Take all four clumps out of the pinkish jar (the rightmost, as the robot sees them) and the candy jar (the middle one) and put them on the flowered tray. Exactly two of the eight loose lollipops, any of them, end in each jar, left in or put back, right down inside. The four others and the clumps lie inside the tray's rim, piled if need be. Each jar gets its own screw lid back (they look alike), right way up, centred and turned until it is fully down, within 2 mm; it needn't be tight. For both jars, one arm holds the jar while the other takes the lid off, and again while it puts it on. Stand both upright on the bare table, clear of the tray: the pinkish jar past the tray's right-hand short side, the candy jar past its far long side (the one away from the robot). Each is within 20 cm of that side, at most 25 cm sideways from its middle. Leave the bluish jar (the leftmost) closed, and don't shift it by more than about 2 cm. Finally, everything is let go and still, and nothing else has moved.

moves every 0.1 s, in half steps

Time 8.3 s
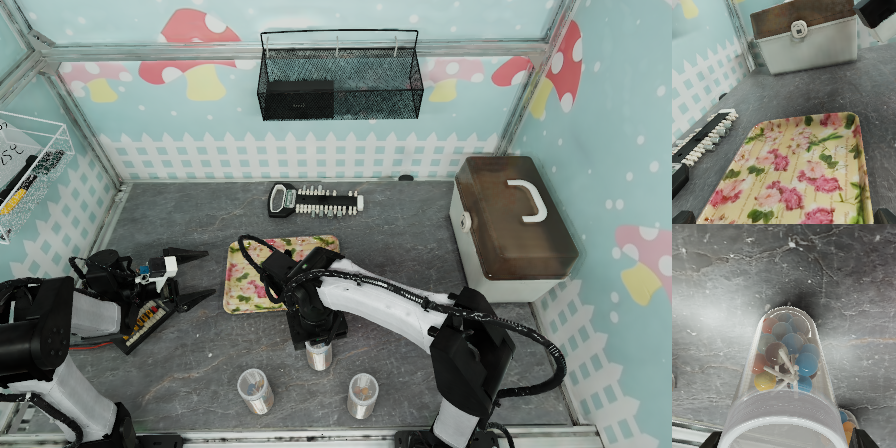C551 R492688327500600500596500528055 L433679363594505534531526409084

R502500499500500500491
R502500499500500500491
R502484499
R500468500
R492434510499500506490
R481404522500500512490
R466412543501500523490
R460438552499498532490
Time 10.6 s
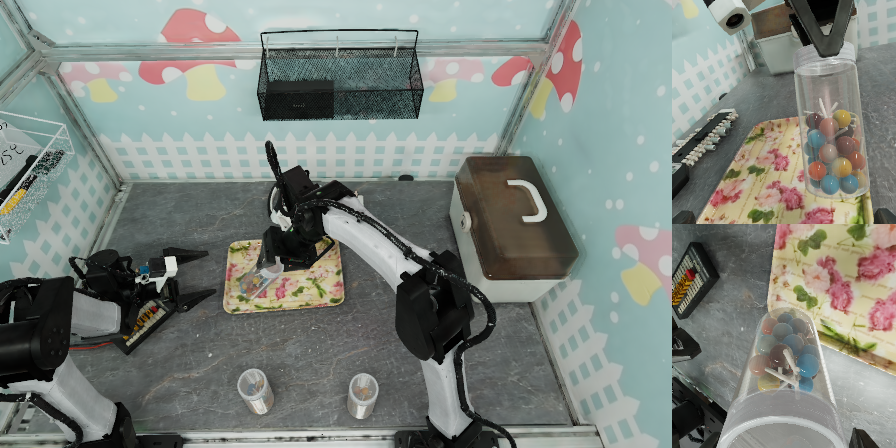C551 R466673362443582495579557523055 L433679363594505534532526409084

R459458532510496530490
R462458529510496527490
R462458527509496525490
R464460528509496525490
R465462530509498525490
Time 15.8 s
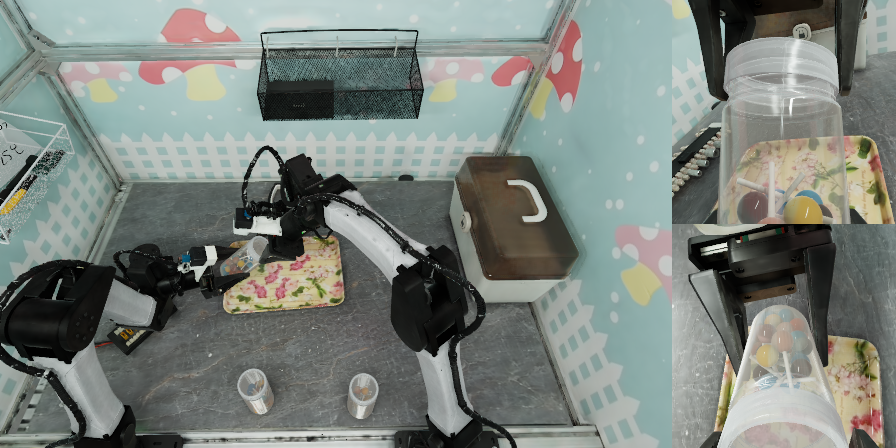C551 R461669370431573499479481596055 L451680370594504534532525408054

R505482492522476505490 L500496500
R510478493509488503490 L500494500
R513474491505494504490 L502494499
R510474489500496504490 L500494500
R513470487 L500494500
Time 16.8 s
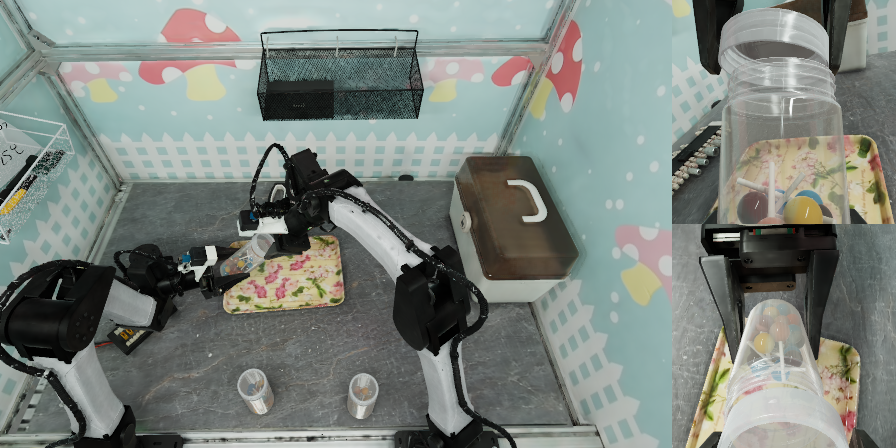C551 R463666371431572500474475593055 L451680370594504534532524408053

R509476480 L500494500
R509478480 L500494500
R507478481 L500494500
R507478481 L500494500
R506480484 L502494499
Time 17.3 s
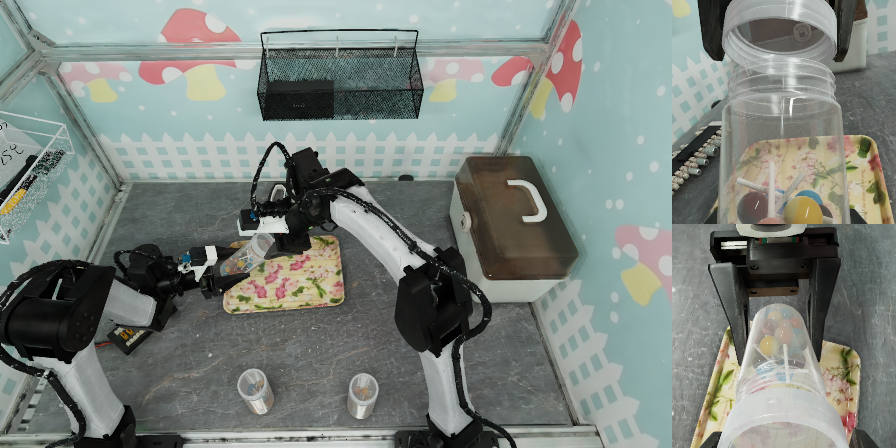C551 R463664369430572499473475593055 L451680370594504534532524408053

R505490490 L502494499
R503500493 L500494500
R502508499 L500496500
R502508499
R500508500
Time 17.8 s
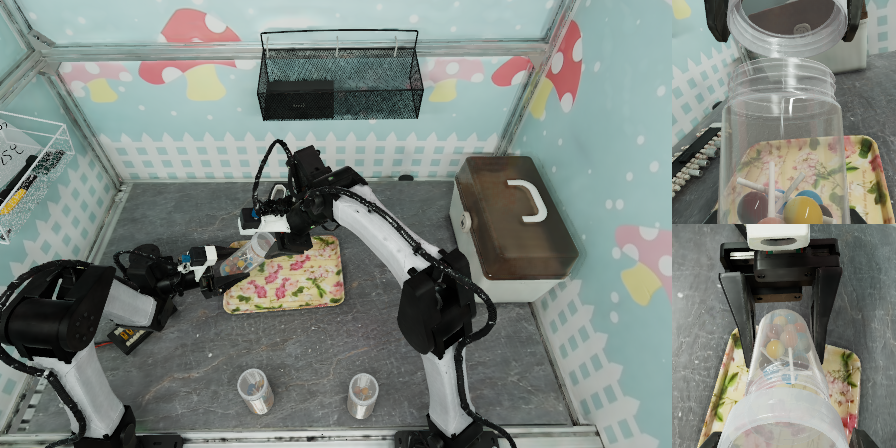C551 R464662368430571498473476593055 L451680370594504534532525409053

R500508500
R501508502
R501508502
R500508500
R500506500
R498504501
hold
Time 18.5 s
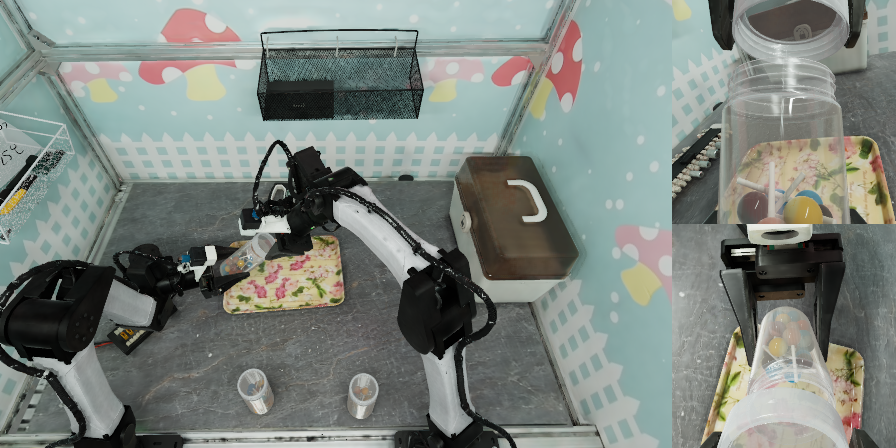C551 R464663368430571498473477594055 L451680370594504534532525409053

hold
R512508504501500494490
R527514504502500492490
R553526508501500483490
R576536508503498475490
R584538508503498472490
R590542503504496469490
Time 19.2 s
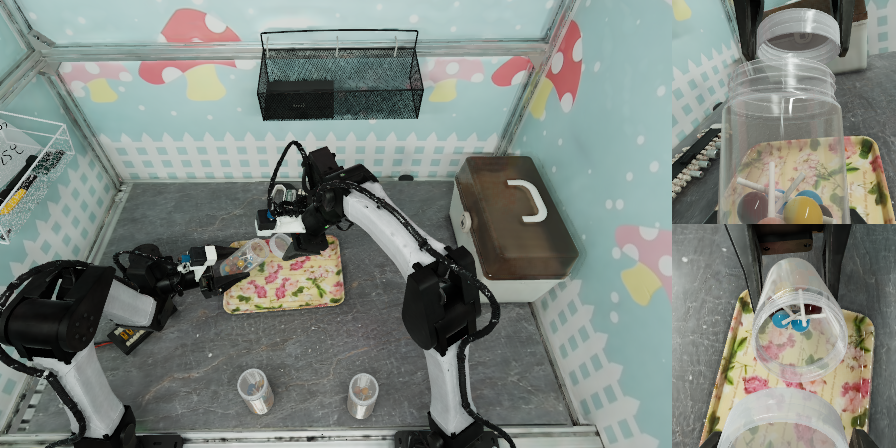C551 R474668370436577498473481595055 L451680370594504534532525409053

R591542501505494468490
R595540500507494467490
R572524496507494474490
R572522496507494474490 L504502502499500503490
R575526499506494472490 L507506503497500507490
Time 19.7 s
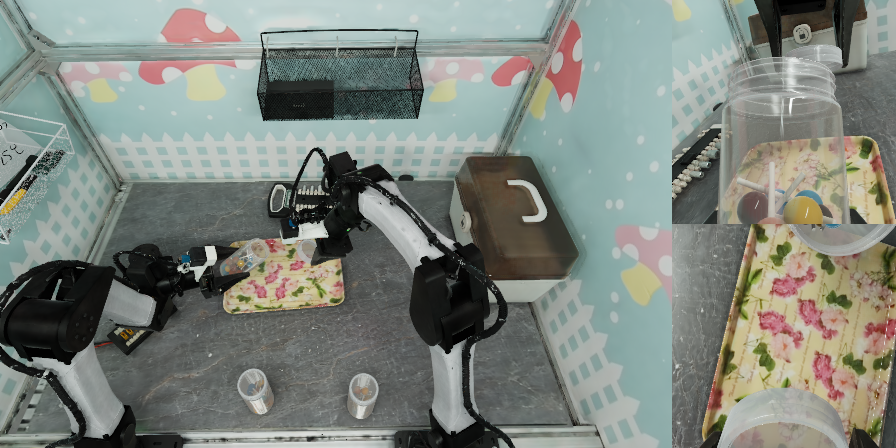C551 R488675372448585498471484594055 L451680370594504534532526409053

R589536502505494468490 L509510506495500508490
R571528499504494473490 L508510509494500506490
R574530500504494473490 L515522516489498512490
R575536499505492471490 L523530521485498517490
R584546498504492466490 L530534524482498524490
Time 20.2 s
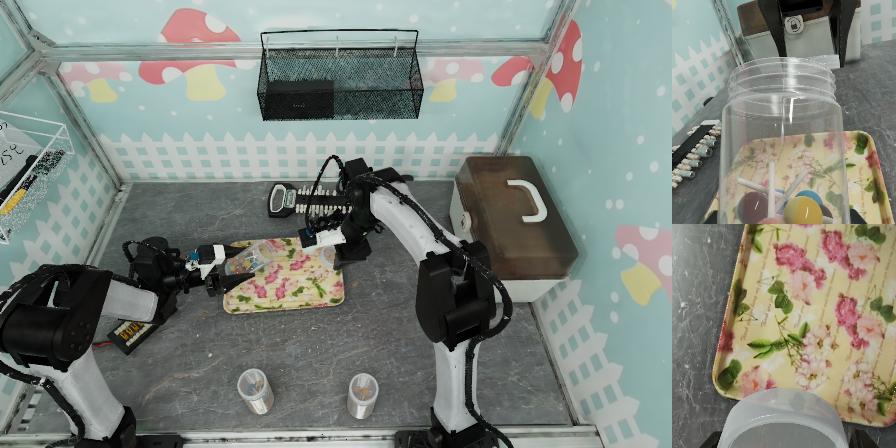C551 R500683373460592498469488594055 L455681371595510531527526407053

R565532498504492473490 L520532520483498518490
R568532501506494472490 L517540520479496523490
R570538505506494472490 L522548519476496525490
R580552505505494468490 L530550524476496530490
R562536507505494475490 L523540516480498525490
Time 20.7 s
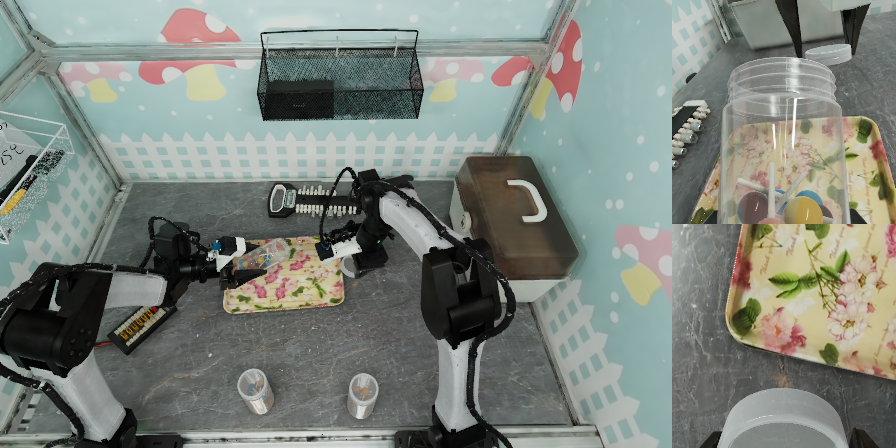C551 R513691374474596498468494594055 L461684375593524528523523405053

R561540510506492472490 L519548514479496526490
R563548509505492471490 L519556514475496528490
R574564507503492467490 L526560519473498532490
R561552506501494473490 L520554513476498525490
R560558509501494473490 L521566510472498527490
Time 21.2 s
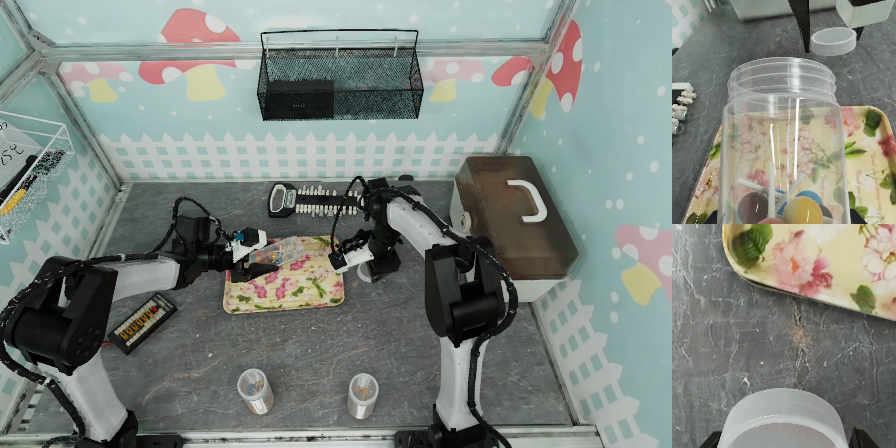C551 R522699375486599501467495594055 L467687378589538526519520404053

R560568509500492471490 L523576509469498532490
R560574504498492471490 L524572515470498531490
R550574503496494476490 L533574517467500538490
R535566503498494482490 L536580515463500543490
R523556502499494487490 L533580514463500550490
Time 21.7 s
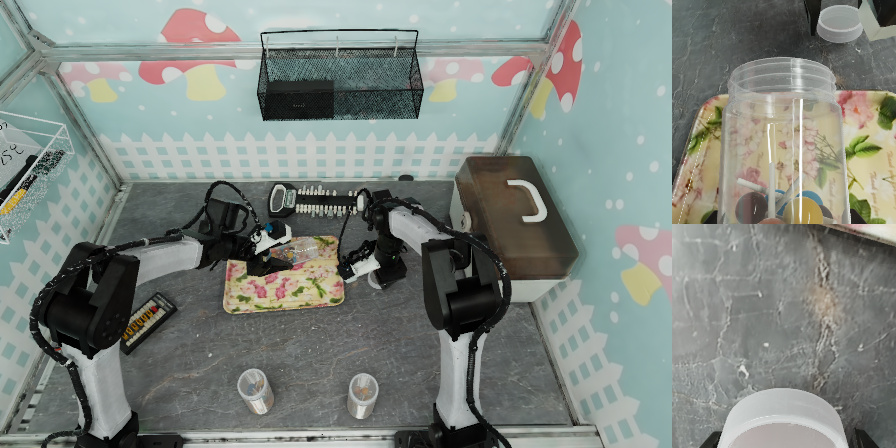C551 R529709376495600501466498594055 L475694384581555519515511402053

R517548501499494487490 L526580507463498553490
R516536499498494489490 L507570493465496556490
R514526496496494491490 L492562488467496559490
R515520493496494491522 L480552480470496557490
R513518491493494490522 L473546477473496553490
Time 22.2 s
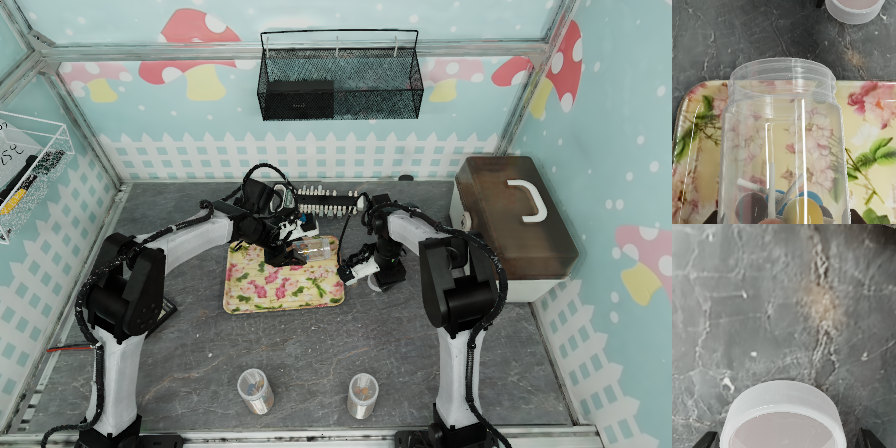C551 R529712377496600503466496594068 L481696388563577513513506401053

R515518490493494490515 L457548471476496544490
R514518489493494490500 L447548470478496536490
R512500490495494492500 L441546471481496529490
R508480490494496494500 L443536478483498525490
R502454492496508498500 L443528485485498521490
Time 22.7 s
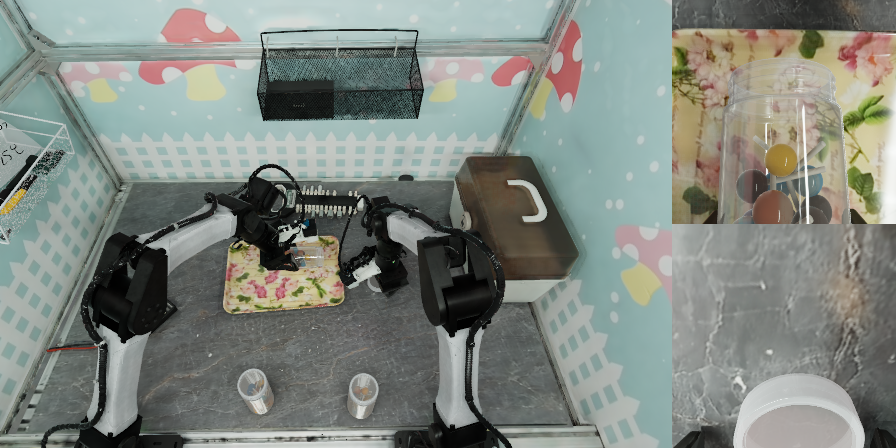C551 R531713376500600500464500593076 L476699385550586508513502401053

R498436497499518498500 L444522487488498518490
R496436500502520499500 L455516489491498515490
R494438499502532499500 L458512487491498515490
R492438498503542501500 L456508483491498515490
R490446499503534501500 L461506485490498514490
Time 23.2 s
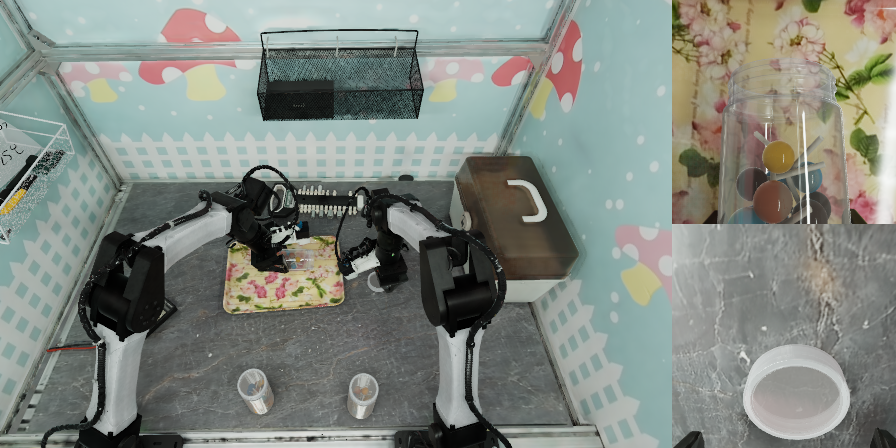C551 R531708376501600498477502597076 L470701385545589507514501401053

R487446499506534501460 L458502487492498513490
R487450499506532501460 L460500486492498513490
R487450499506532501478 L461498487493500512490
R489452502506526501500 L468496487494500509490
R491456504506520501500 L470492486494500509490
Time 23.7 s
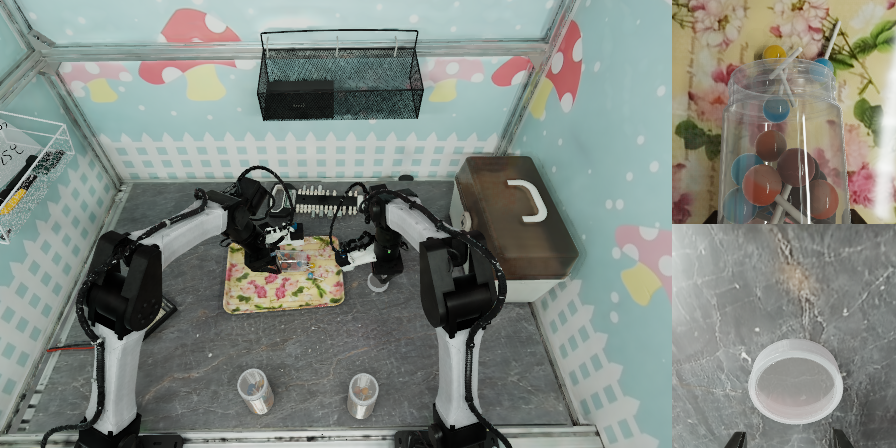C551 R530705376501600497493503600036 L466702384541591506513500401053

R491458504506516501500 L470492486495498510490
R489462502507514503500 L467492486495498510490
R491464501508512502500 L465490487495498510490
R491466501508510502500 L467494486494498509490
R492466503507506503500 L473498484491498508490
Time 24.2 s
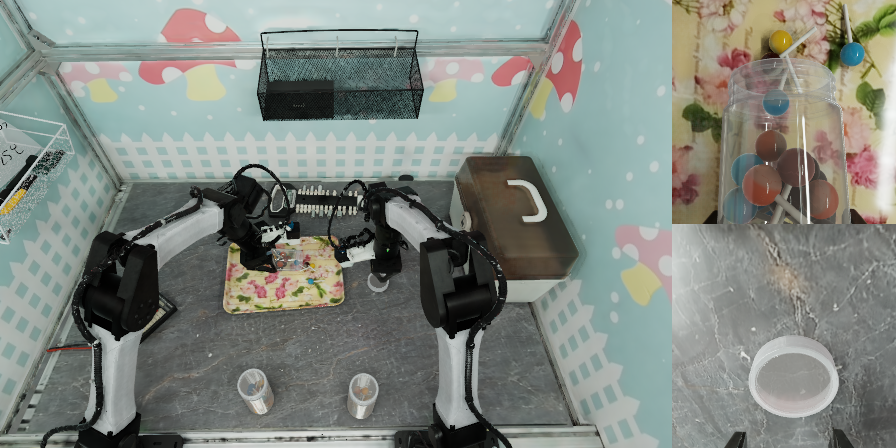C551 R529703376501600497499503600036 L463701385539592506513501401053

R492468503506504501500 L479500485493498507490
R494468502506504501500 L482500483493498507490
R492470503506504501500 L483498485493498507490
R495478503506502501500 L483500485492498505490
R498490504 L485498488493498504490
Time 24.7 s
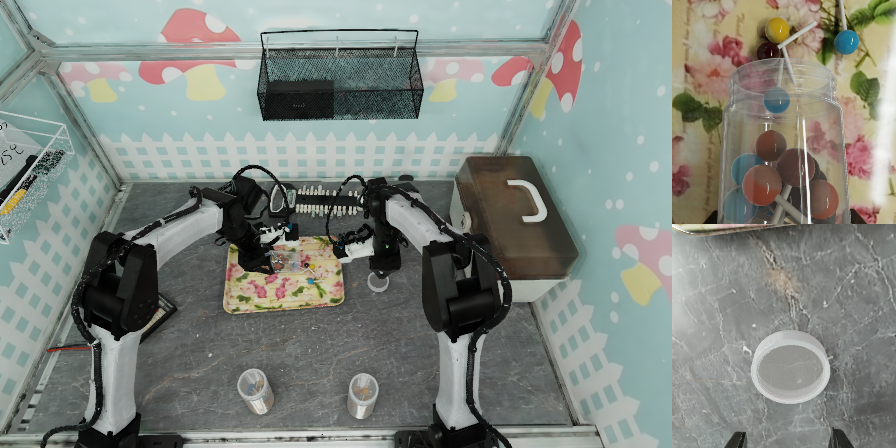C551 R528699376500600500501500600036 L461701383537593504514499401053

L491496494
R500504500 L494496499
L500496500
L501496502
L502496503
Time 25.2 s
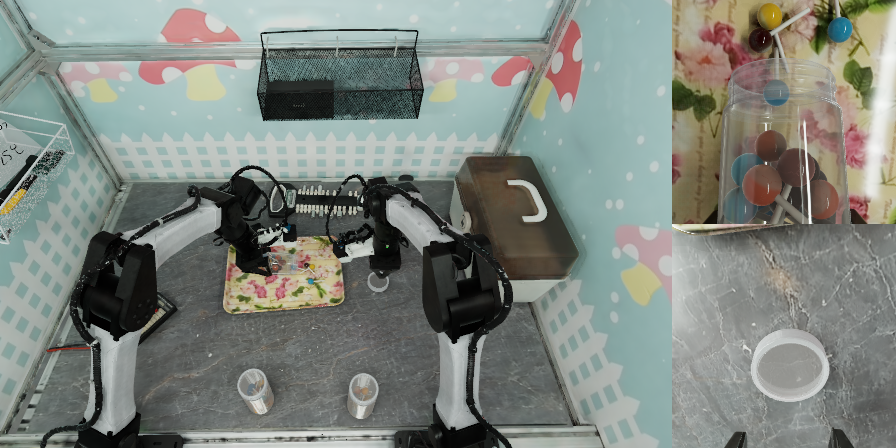C551 R529699376500600500501500600036 L460701382536593503514497401053

L502496503
L502498503
L502498503
hold
hold
hold
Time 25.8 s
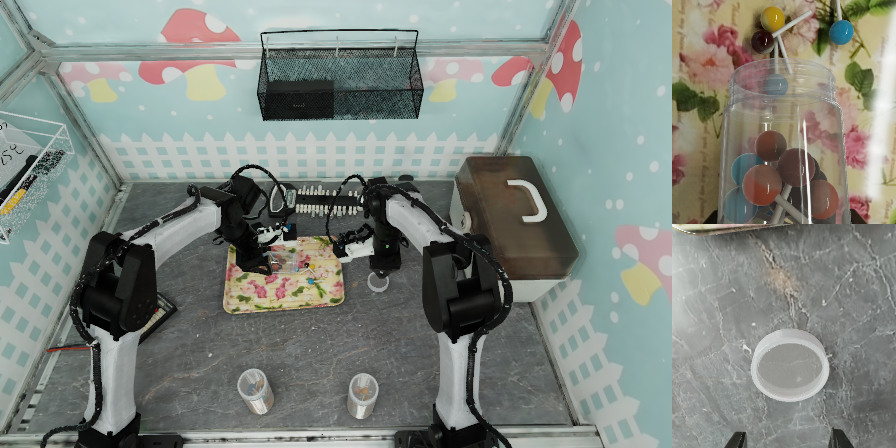C551 R529699376501600500501500600036 L460701382536593503514498401053

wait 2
L486502497502510499490
L474502493502518499490
L447502499500516500490
L426504500497510499490
L436506496494506499490
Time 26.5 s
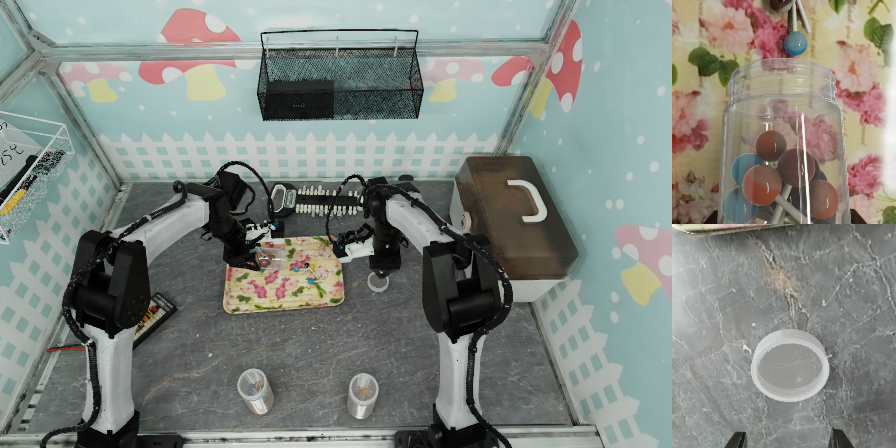C551 R528699376501600500501500600036 L451700386536593505510502401053

L434512486489498505490
L433518474484494513490
L426522467480490517490
L438516471482494524490
L455510474486498526490
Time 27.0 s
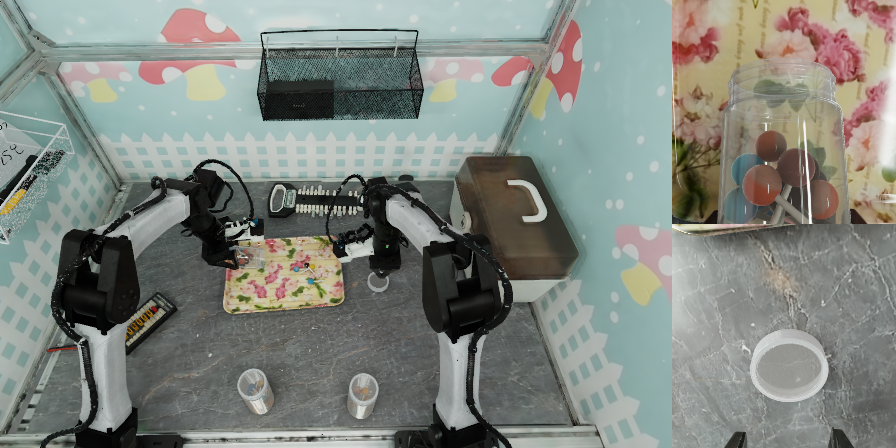C551 R528699376500600500501500600036 L439700386528596503516498401053

L471502478488502529490
L477498484491502530490
L478504481487502532490
L476512475483502533490
L470516469480500535490
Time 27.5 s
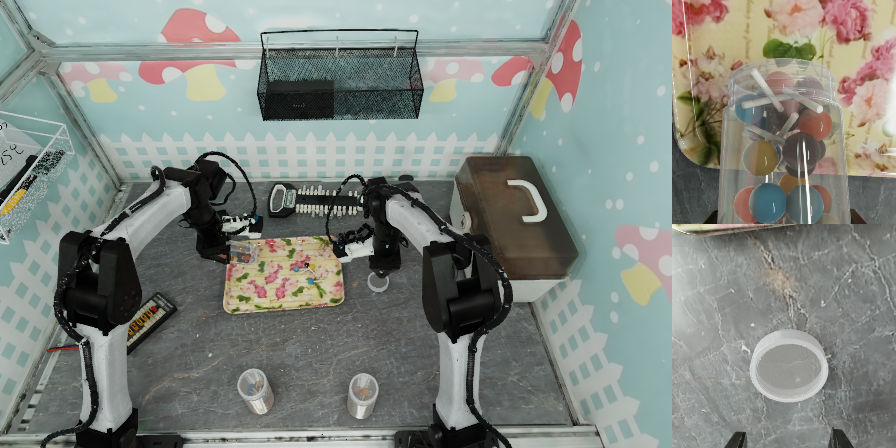C551 R528699376500600500501500600036 L435694386514599505515502401053

L464522466476498540490
L463524465474496541490
L464522466473498543490
L474518474479498537490
L483518485482500535490
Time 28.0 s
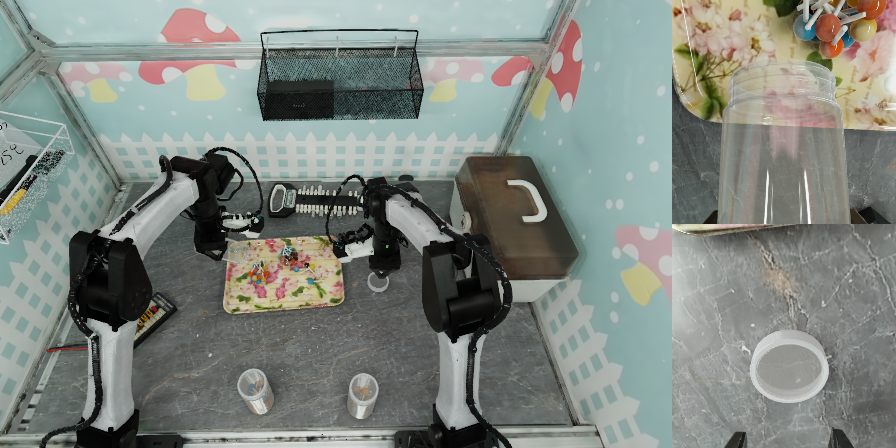C551 R528699376501600500501500600036 L431690386495600502515503401053

L495524492486500526490
L504532500488500518490
L502538492486500511490
L499540487485500510490
L494532480486500504490
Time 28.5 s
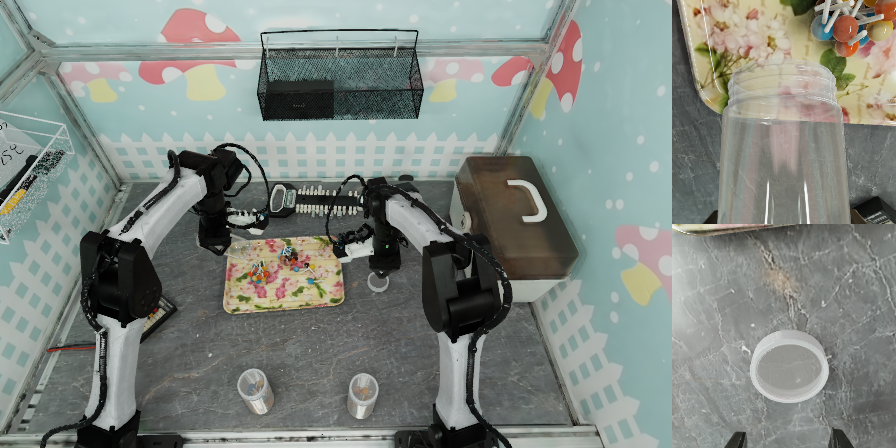C551 R528699376501600500501500600036 L432688388490599504514505401053

L495522477489500498490
L497506473495502484490
L501486468500502471490
L507470474509504459490
L514468481515504450490
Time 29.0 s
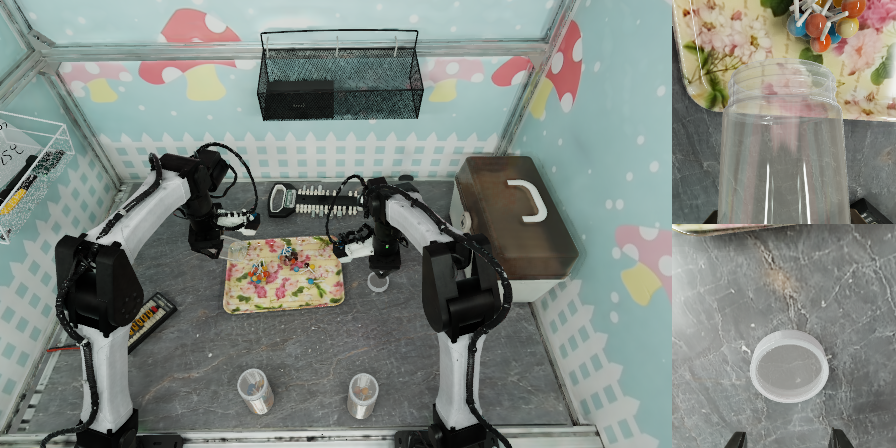C551 R528699376501600500501500600036 L430684384503600506515506401053

L528486484516508447490
L538504485515510445490
L545514488515510443490
L546512489517510441490
L548506493520508442490
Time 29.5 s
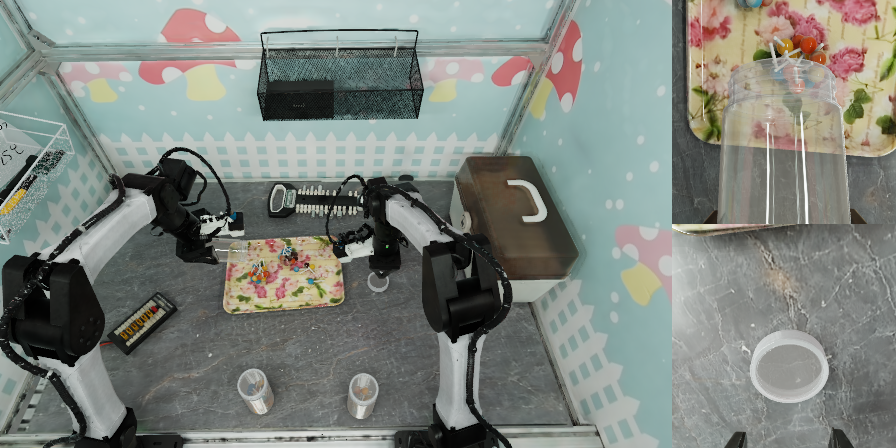C551 R528699376501600500501500600036 L433683379533593515516510402053

L549500495521508441490
L549498495523510440490
L549498495522510438490
R487500499500494500500 L548496493522510438490
R474502500501490502500 L548494493522510438490
